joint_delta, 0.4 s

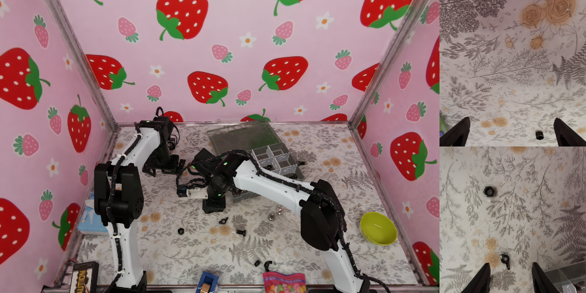R joints 54 124 110 -60 -9 -38, 270 100 123, 3 32 -95, 100 3 4, 48. L joints -7 121 103 -73 -1 0, 402 256 102, 0 0 -100, -12 -99 0, 96. Camera -124 46 900, 64 1 -77, 0 -100 -2

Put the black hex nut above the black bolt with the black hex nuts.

R613647609541553729501
